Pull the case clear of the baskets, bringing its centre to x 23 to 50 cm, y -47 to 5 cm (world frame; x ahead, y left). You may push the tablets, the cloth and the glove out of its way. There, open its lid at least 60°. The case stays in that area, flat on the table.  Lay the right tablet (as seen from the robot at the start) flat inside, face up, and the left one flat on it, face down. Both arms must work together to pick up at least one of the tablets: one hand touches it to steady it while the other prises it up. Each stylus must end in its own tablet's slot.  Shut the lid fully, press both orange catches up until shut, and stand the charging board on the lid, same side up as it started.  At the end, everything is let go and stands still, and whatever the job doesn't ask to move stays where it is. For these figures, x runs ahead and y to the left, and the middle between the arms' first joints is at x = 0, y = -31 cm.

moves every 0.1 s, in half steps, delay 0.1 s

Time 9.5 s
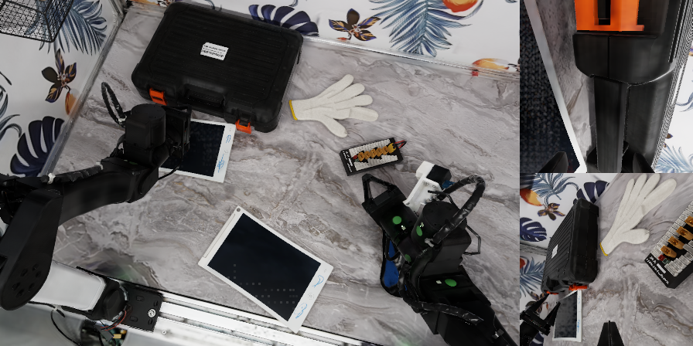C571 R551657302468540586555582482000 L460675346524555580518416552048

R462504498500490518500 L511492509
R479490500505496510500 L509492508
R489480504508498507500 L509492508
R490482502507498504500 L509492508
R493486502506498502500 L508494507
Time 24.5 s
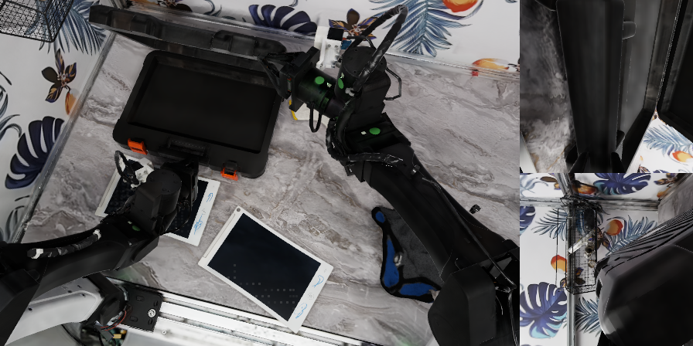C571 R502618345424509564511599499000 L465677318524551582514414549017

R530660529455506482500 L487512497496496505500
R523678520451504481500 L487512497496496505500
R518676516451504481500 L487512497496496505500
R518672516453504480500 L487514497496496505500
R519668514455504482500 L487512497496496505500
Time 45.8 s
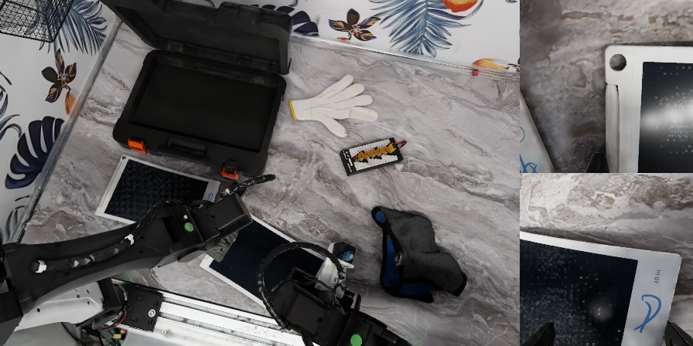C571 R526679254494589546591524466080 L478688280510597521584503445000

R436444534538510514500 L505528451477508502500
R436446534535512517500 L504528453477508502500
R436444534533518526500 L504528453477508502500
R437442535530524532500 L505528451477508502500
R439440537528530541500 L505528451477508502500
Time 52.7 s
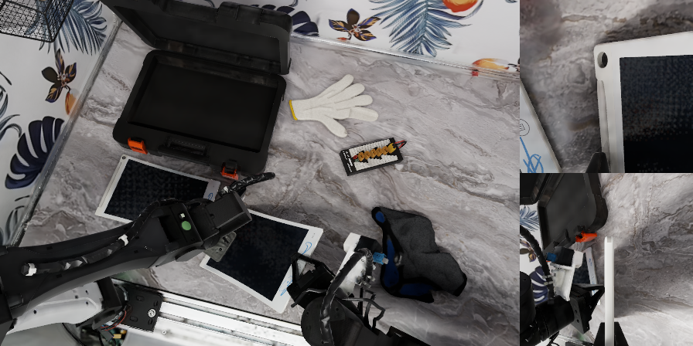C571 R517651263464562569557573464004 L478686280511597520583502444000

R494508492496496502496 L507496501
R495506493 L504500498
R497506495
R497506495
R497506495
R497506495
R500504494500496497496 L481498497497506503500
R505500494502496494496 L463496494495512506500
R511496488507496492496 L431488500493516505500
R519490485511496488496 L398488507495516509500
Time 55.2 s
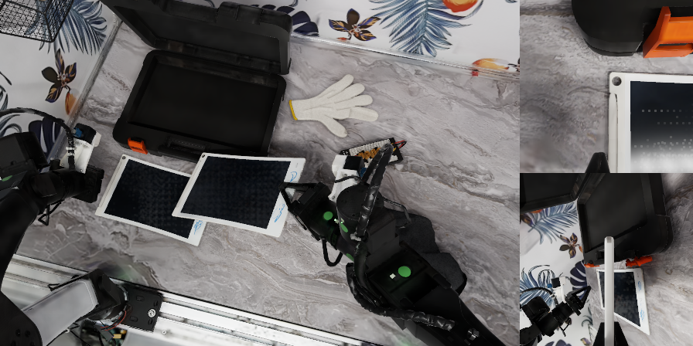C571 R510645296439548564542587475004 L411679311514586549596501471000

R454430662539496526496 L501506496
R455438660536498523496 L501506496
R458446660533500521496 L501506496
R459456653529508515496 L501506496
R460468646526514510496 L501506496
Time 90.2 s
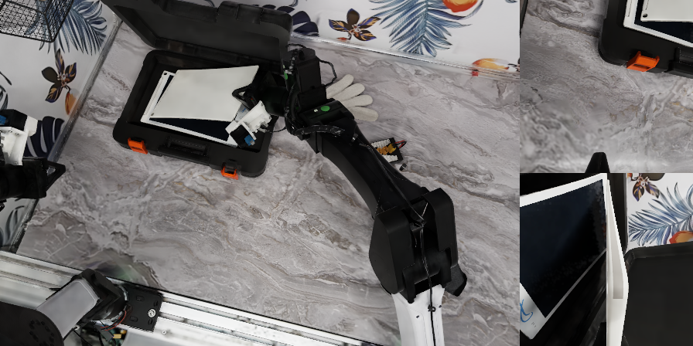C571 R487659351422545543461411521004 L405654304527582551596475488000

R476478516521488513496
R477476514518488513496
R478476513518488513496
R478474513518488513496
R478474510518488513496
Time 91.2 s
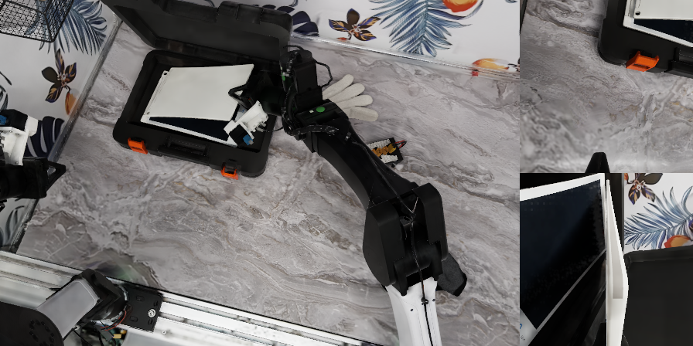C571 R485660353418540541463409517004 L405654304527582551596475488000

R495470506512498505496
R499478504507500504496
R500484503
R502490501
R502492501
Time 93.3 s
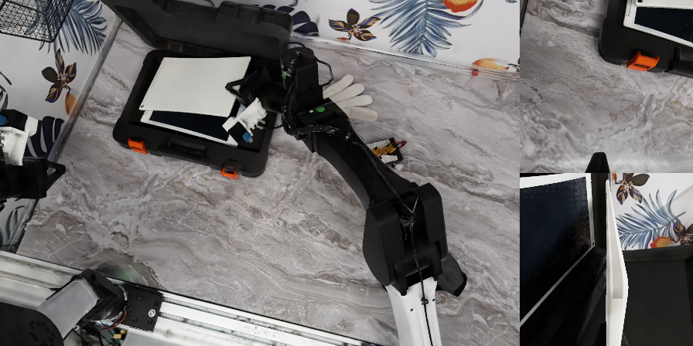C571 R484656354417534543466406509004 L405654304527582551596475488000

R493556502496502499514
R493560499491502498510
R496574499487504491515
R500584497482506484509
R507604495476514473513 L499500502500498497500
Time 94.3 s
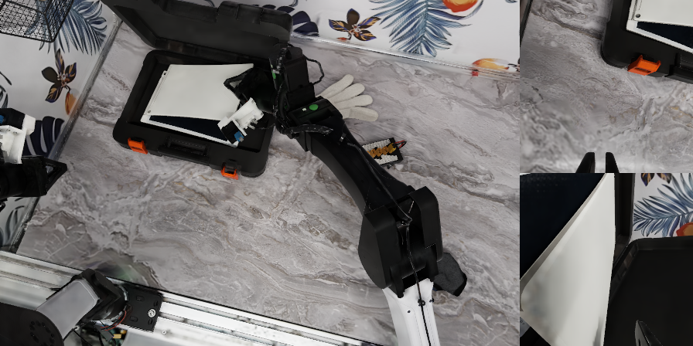C571 R485660355429549551455413521039 L405653305526581552596473494011

R526644486467530453500 L555434577520420462520
R529648482467532453500 L561422588525410456513
R528642480469532457500 L563418589528406453520
R527630481472530459500 L560416592529406451514
R524614481476526463500 L557418590529406451521
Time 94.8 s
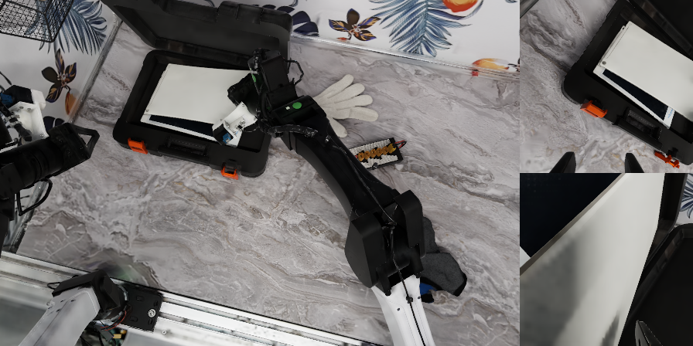C571 R487669356450566556443426537039 L423642317519570569586454523040

R523600483479524466500 L556416588532406451514
R520586483484516473500 L555414586534406452520
R514576483489508479500 L556406588535408454514
R516574482488502484500 L557404587534408455521
R516572479486498488500 L556410581531412458514
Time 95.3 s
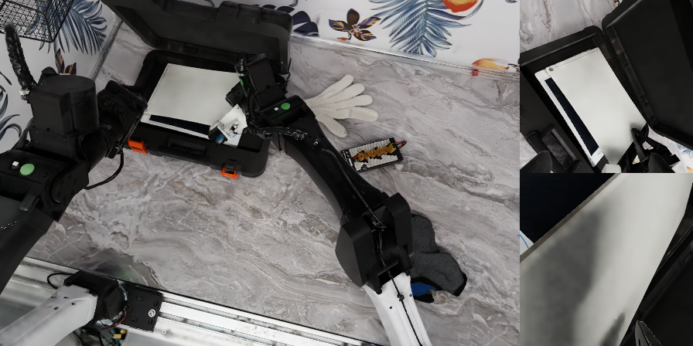C571 R489671355463571559440433544039 L445633330505560580557433547073

R524564473484498488500 L562416575529420461515
R530552468484498488500 L564422569526430467508
R533516471486498488500 L546442554520450477500
R531482471489498491500 L529460536512468486500
R537450463491498492500 L504480520507482495500
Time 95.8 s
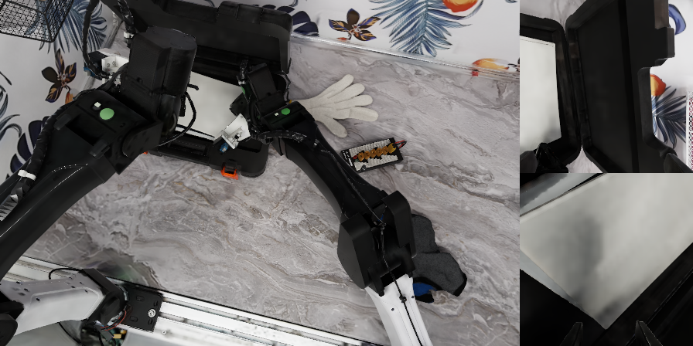C571 R491677352466576555438438548039 L464620343490551586526418552091

R545440449489498491500 L498484514506492500500
R543450448491498492500 L494490510503494503500
R535462454492498493500 L495492509503494503500
R526504467489498491500 L495490509503494503500
R518540476485498490500 L495490509503494503500
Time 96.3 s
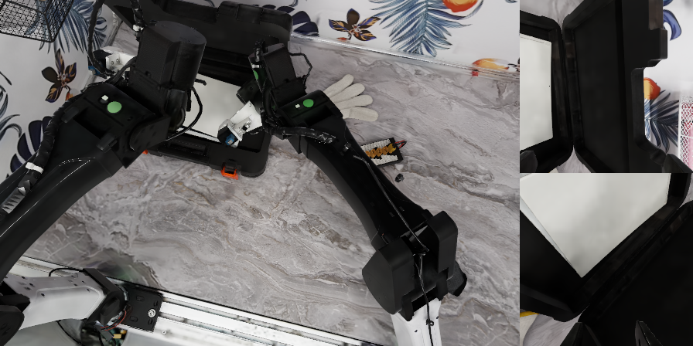C571 R496654348464571560441433544039 L466619345488550586522417551091

R516564479482498487500 L495490509503494503500
R514568481482498487500 L494490510503494503500
R514568481482498487500 L495494509
R513566482482498487500 L496498505
R512560484484498488500 L496500502
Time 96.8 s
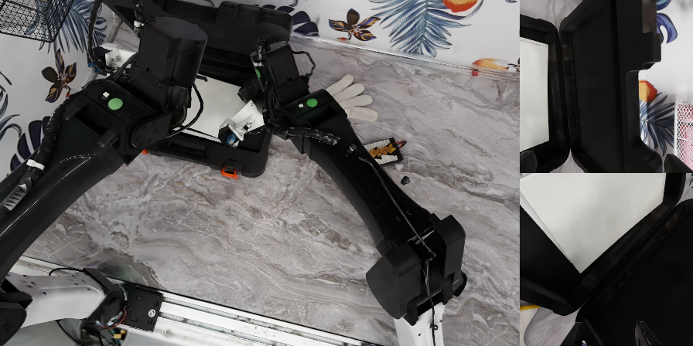C571 R497653346464572559440434545039 L465618346486549586521416551091

R508550491488498492500
R504542495491498495500
R501536498493500496500
R498522499
R497504500
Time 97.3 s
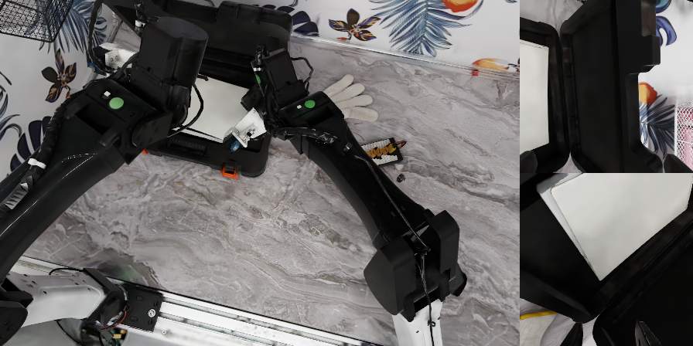C571 R499660345467577554437439548039 L465618346485548586521416551091

R496490502
R497488503
R497488503
R497488503
R497488503
R497488503
R497488503
R497488503
R499490502
R499492502
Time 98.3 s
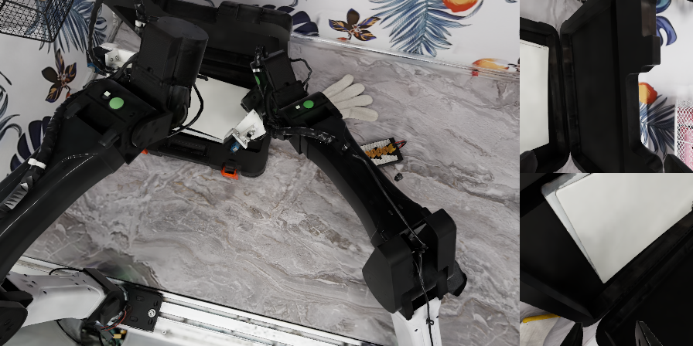C571 R499661345468578554437440549039 L465618346485548586521416551091

R499494502
R499494502
R500494503
R498490490491508516490 L510508516498504499500
R496488478481516531490 L518514534494508498500
R503480457466528548484 L529526570491508498500
R513468442457538558490 L531534599489506498500
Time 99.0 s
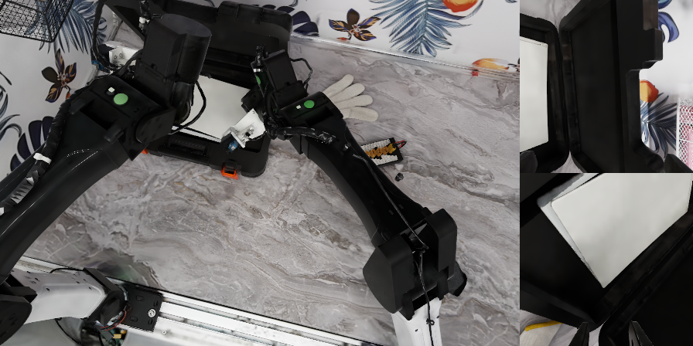C571 R498662343464578551443438554028 L467619348486550586521417552091

R524452436452544567485 L526538613490506499500
R523440435451548571490 L522540615493506499500
R523438438451548574484 L511538600498506499500
R519442442453546575489 L503534590504504498500
R517452444460546579500 L493532560505502497500
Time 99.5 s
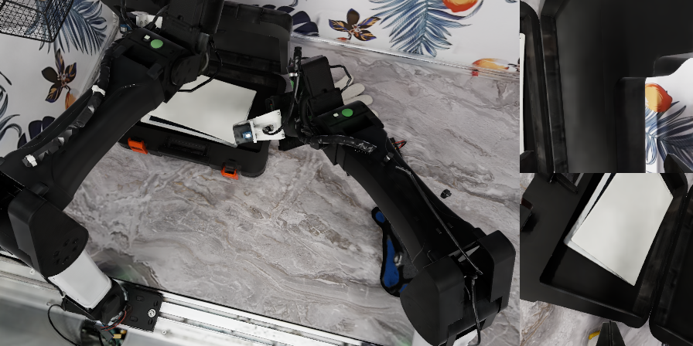C571 R505655332448574542486444582001 L470628370486555582521420557091

R516458445466546582500 L490528539507500495500
R514474435475546587500 L484526500505498494500
R510482434483548589500 L482536469
R513502424486550589500 L477546438494500498495
R520508425490554587500 L470556416486500501495
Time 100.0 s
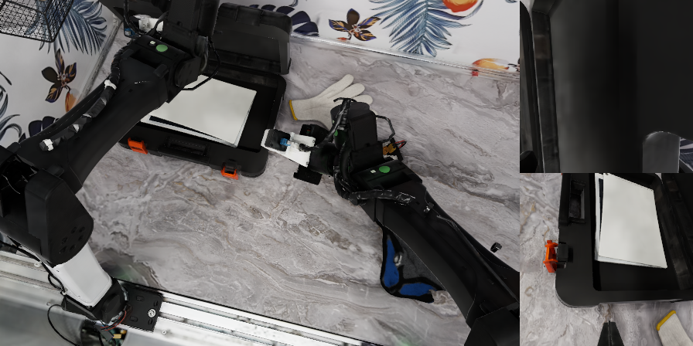C571 R512658316432557546534469589000 L468633373487552584518418554091

R517518432491548574500 L468562409478498504490
R511524438493542563500 L470566410473498503492
R489520470499530541500 L475558422479498503495
R478526489500520524500 L479548433487498502500
R467528516502512513500 L483550440497498500500
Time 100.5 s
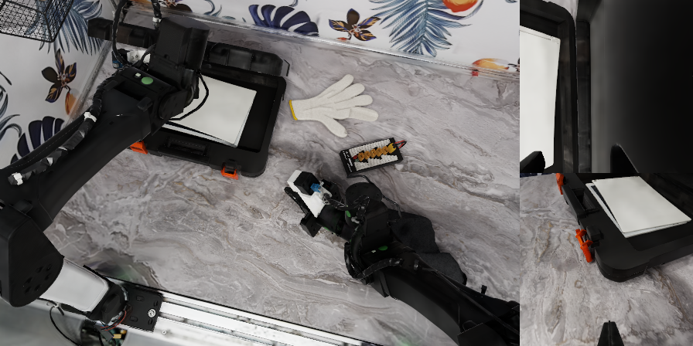C571 R514671299429541557562498579000 L463639359486558580516421560080

R467540522502508504500 L489550445506498500500
R464538529502504501500 L492558451510498498500
R458526535 L494560455511498496500
R458522535504504501500 L498558463511500496500
R461528527 L498552469511500496500
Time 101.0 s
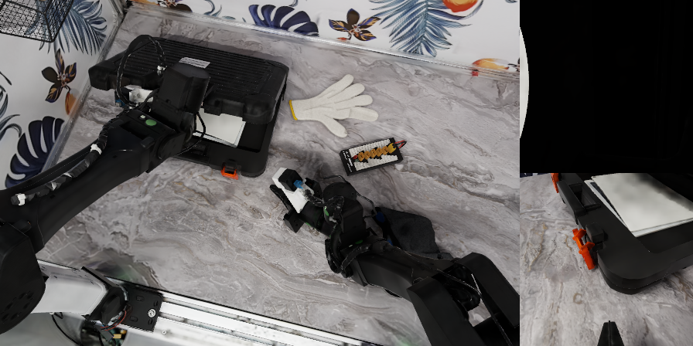C571 R507678303429540557563500578000 L461654348485560578518424562080

R469528518501502498500 L498542477511500496500
R477526511 L500536482511500496500
R488516505501500498500 L499530486510498495500
R493510502 L502524489510498495500
R497508500 L501524487507498498500
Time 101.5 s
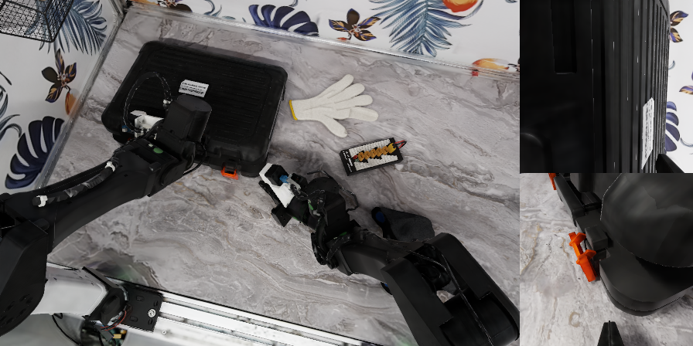C571 R502682306428541557562500578000 L460666342486561578519424563080

R498510499 L497528482503498503500
R498510499 L494522476499498504500
R498510499 L494514471498496506500
R498508499 L499502467498502506500
R498506499 L503496463496506505500
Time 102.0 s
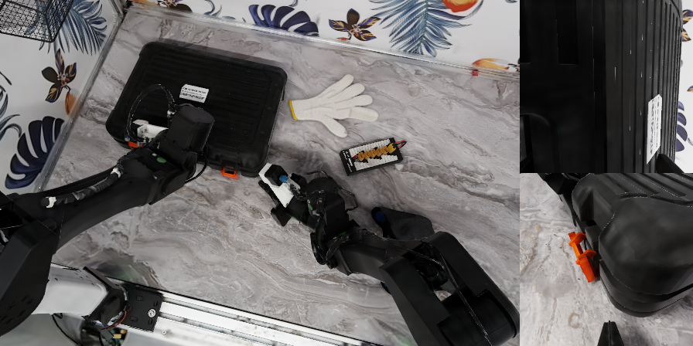C571 R501683307428540557562500578000 L460670339485561577519425563080

L508486454496518505500
L514478448495528503500
L517470441496540505500
R503502497 L517468435496546505500
R503504497 L511472445499536502500
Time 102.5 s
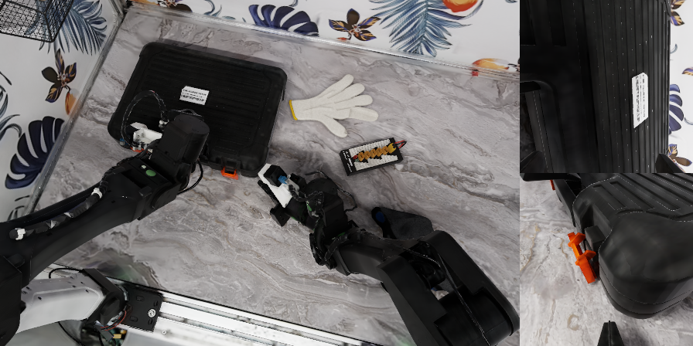C571 R501683307429540557562499578000 L462664332494561579526425560080

R503504497 L503476460503524500500
R503504497 L501494474500514500500
R501504496 L500510482497510503500
R503502497 L500516484496508505500
R501502498 L501514487496506505500
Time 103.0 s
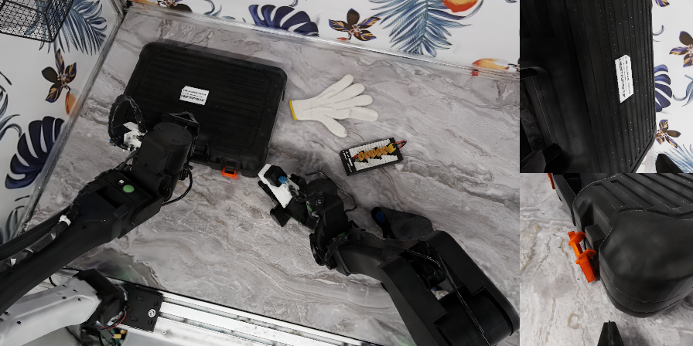C571 R501683307429540557562499578000 L463658327504559581531422555080

L501514487497506503500
L501512487497506503500
L501508490
L502500494
L503496497
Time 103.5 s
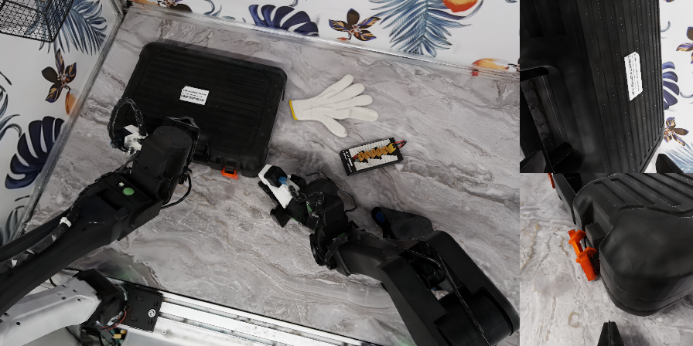C571 R501683306429540557562500578000 L462660326504560580533424556080

L501500498
hold
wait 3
R496502505498502499500 L516496479504520493507
R495506509496504499500 L533492457506540487507
R484510515 L528494407511560481511
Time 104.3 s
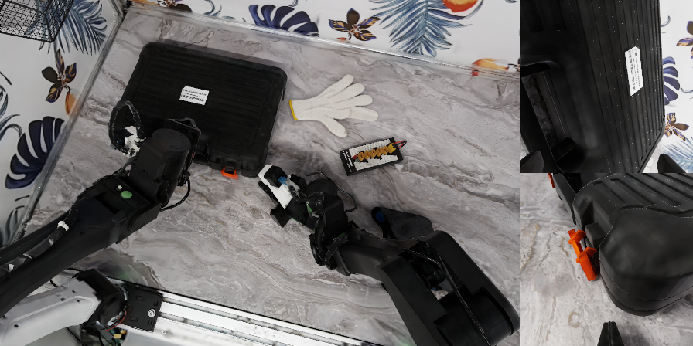C571 R501683306429541557563500578000 L463661323509560579536424554084

R473512522 L523494377515572473507
R463514524 L512494380518562473500
R462514525 L508490403518548476500
R463512524 L505488451513522485500
R465508525 L499492483506502490500
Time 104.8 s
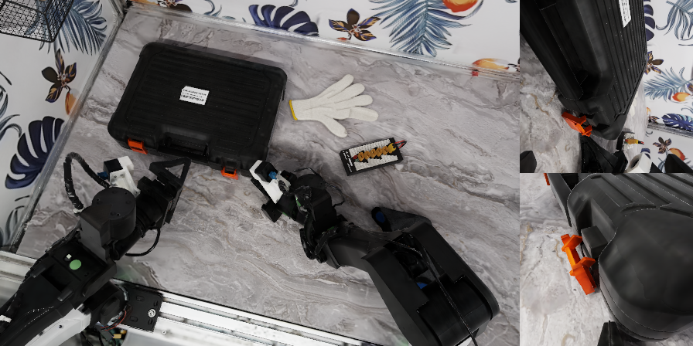C571 R497686310429542557563500578000 L464658302545544577536412530092

R466506521 L504500498502494494500
R469504518 L508498499502492494500
R470504516 L513496501502494494500
R471502515498500499500 L513490503504492493500
R474500512 L512492505505490494500
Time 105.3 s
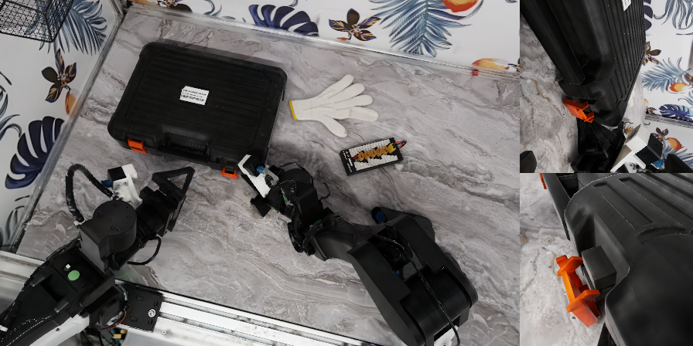C571 R491687313429541557563500578000 L466659299548543576536411528092

R478498510500500500500 L513494503504492495500
R483498507 L510494504502490494500
R489498506 L509492505504490493500
R493498505500500503514 L512492505504490493500
R492496503500502503512 L512494505504492493500
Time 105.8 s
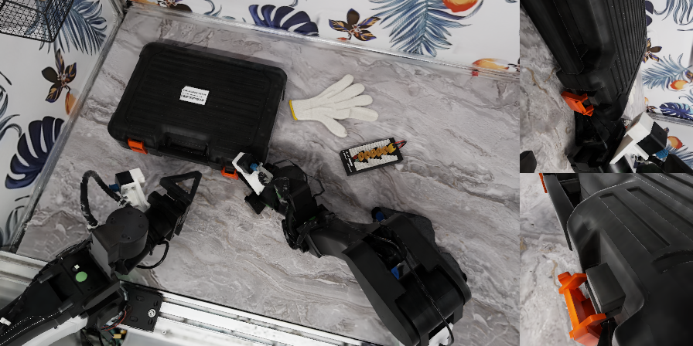C571 R488687314429541557562499578001 L469660297548543576535411528092

R491496498500502503522 L512494505504492493500
R491494495502502504514 L513494503504492493500
R491494489503502503522 L514492502504492493500
R491492492504504501514 L514494502504492493500
R492488491504502501517 L513494503504490493500
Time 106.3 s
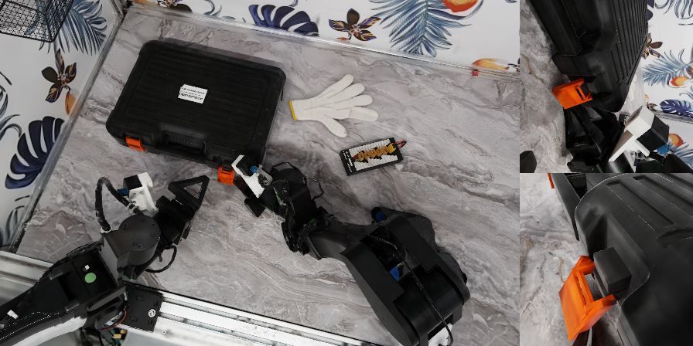C571 R488688312428542556562501579030 L473662295549543576535411528092

R495488490503504500511 L512494505504490493500
R496486489503502500509 L513494503504490493500
R499486489 L513494503504490493500
R499484489 L513494503502492491500
R501482487 L511494502501492493500
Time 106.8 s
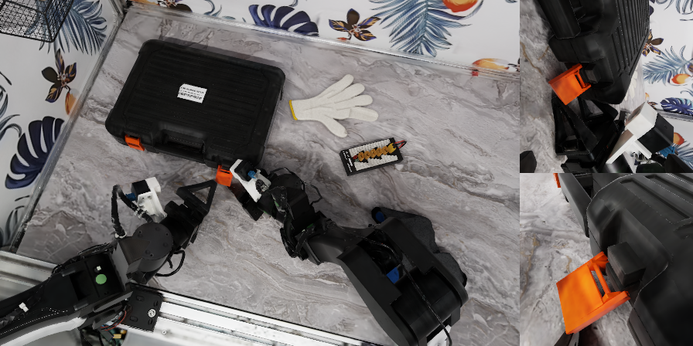C571 R487688310429541557562499578045 L476663293548543576535411527092

R509480481500498500500 L511494502502492491500
R518478473498496499500 L516494500504492493500
R532474464494496498500 L518492500504494493500
R540468460493498496500 L520490502504496493500
R547444456491498495500 L524488505504500490500
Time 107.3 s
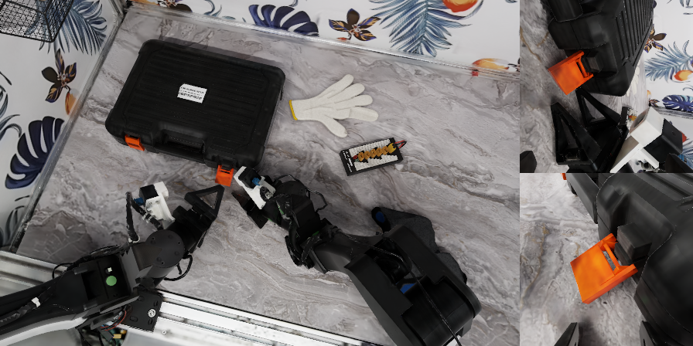C571 R490687306429543556562500578045 L479664292549543576536411527092

R554420457493498496500 L532486509505504488500
R563390467496508499500 L531490519505504488500
R569378476497518500500 L530492529506504490500
R579400498496542502507 L524496537506502490500
R590430515492564503507 L518500543505500491500
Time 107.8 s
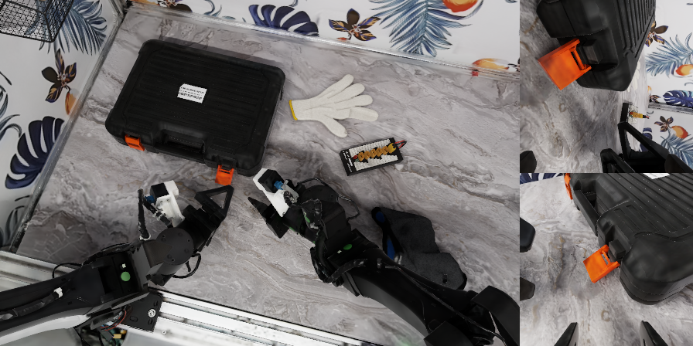C571 R501668299432544559566501575047 L484667293551543575537411526092

R603478529485584502509 L511504539504500493500
R610508535482598503506 L508502533502498494500
R610518532480602501509 L503500524501496496500
R607514527482604503506 L500502516501496498500
R605506526485604502508 L499496513
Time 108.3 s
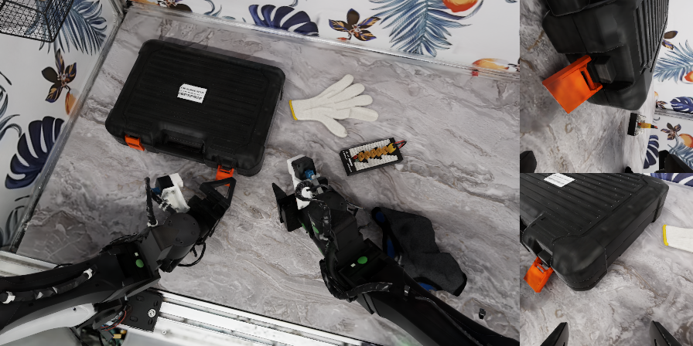C571 R517665303466550580593505536061 L484672298549545575538412528092

R601498527489604504506 L499494513
R601502524489602501508 L498494511
R603512516486602498506 L499494510
R604510509483600495508 L499496510
R604506503484600494506 L499496510
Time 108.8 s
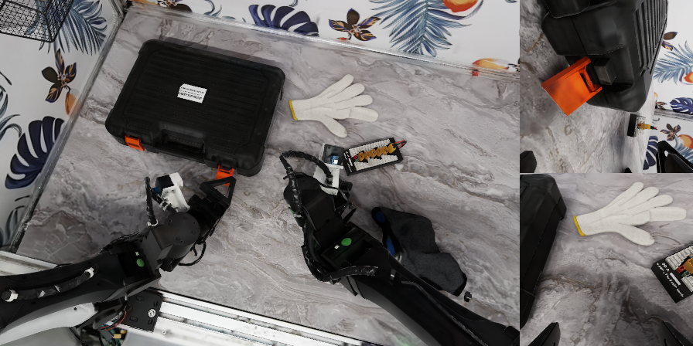C571 R531666309514558581597508478074 L484672299549545575537412528092

R608504498484600491508 L499496507
R613504492482602490506 L502494504
R613502487478602489509 L502496501
R609498481475600489506
R600494486475596489507
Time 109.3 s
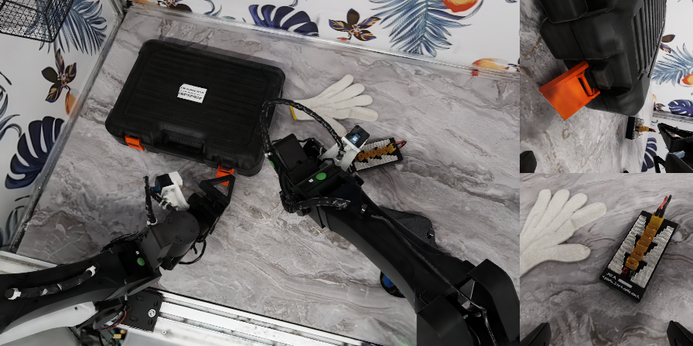C571 R544668316552566554568505427087 L484672300548544576536411528092

R594490487476590487500
R571494504482568490500
R552496516490546494500
R534494501491524492500
R524492484488512492500
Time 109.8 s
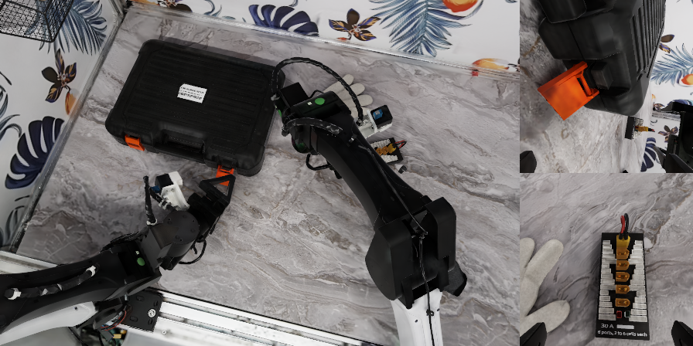C571 R555668326568569524529505404092 L484672300548544576536411528092

R517492472487506491500
R513492476488504492500
R511494481491502492500
R510496482490502494500
R510496485491500492500
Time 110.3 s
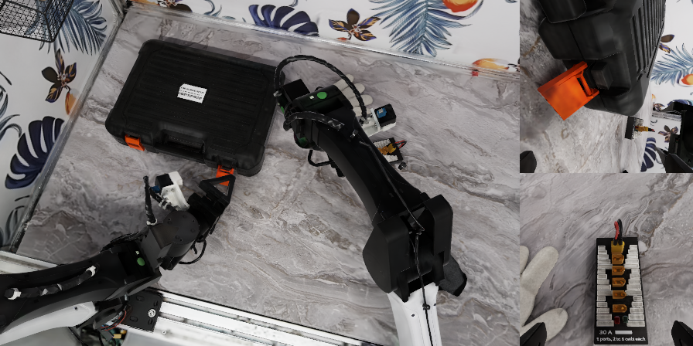C571 R556668325570569520526503403092 L484672300548544576536411528092

R508496488492500493500
R507496492
R504496498
R502496501
R500496503
